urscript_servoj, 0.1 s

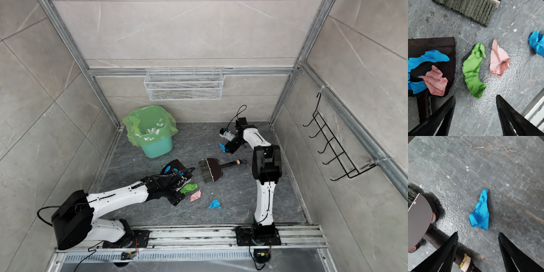R joints 4 125 100 -49 -17 -44, 482 -224 65, 25 31 -92, 77 -64 -1, 67. L joints -50 79 43 -30 0 0, 194 75 64, 25 -30 -92, -76 -64 0, 71. Camera -121 -51 902, 64 -1 -77, -1 -100 0
servoj([0.0746, 2.1883, 1.7515, -0.8534, -0.2935, -0.7715]) # right
rq_move(76) # right
servoj([-0.8664, 1.3810, 0.7452, -0.5256, -0.0078, -0.0020]) # left
rq_move(65) # left

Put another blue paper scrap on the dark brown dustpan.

servoj([0.1119, 2.2431, 1.7079, -0.7067, -0.2329, -0.5896]) # right
servoj([-0.8593, 1.5172, 0.7171, -0.3639, -0.0040, 0.0055]) # left
rq_move(67) # left
